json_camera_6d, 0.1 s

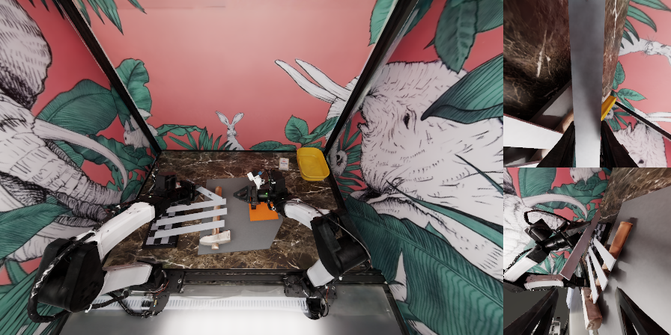R -55 127 702, -98 8 21, 22 34 91, 70. L -252 104 769, 46 -8 88, 15 -98 -16, 30. Camera 796, 1 -64 -77
{"right": {"position": [-0.055, 0.127, 0.702], "rotation": [0.002, -0.936, 0.351, 0.222, 0.343, 0.913], "gripper": 0.070}, "left": {"position": [-0.252, 0.104, 0.769], "rotation": [-0.873, -0.207, 0.441, 0.149, -0.975, -0.163], "gripper": 0.030}}

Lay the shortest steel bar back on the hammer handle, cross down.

{"right": {"position": [-0.088, 0.093, 0.695], "rotation": [0.199, -0.866, 0.459, 0.118, 0.486, 0.866], "gripper": 0.070}, "left": {"position": [-0.230, 0.063, 0.744], "rotation": [-0.807, -0.335, 0.486, 0.120, -0.899, -0.420], "gripper": 0.000}}
